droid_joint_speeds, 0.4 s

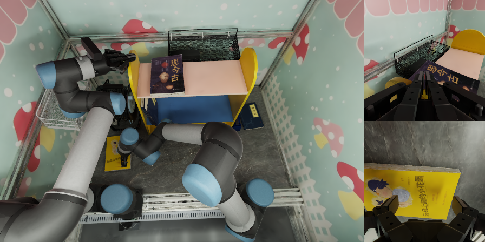R joints -125 -58 103 -152 -78 140, 236 347 63, 0 35 -94, -99 -11 -4, 85. L joints -187 -106 114 -164 -134 19, 466 212 553, 56 -77 -29, -81 -59 -1, 4. Camera -103 46 1075, 48 -3 -88, -4 -100 1

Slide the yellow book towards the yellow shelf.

[0.08, 0.42, -0.43, -0.40, 0.18, 0.36, 0.00, 0.00, 0.00, 0.00, 0.00, 0.00, 0.00, 0.96]
